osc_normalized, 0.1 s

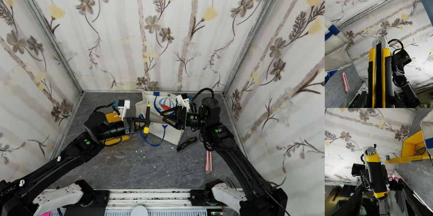R 246 -67 369, 19 98 -10, 22 -15 -96, 63. L 223 7 359, 28 -96 -2, -40 -13 91, 39. Camera -125 -43 891, 63 -2 -78, -1 -100 2

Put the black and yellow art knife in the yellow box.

[0.031, -0.149, -0.087, -0.064, 0.134, -0.144, -0.28, 0.156, 0.061, 0.019, 0.119, -0.085, 0.027, 1.00]
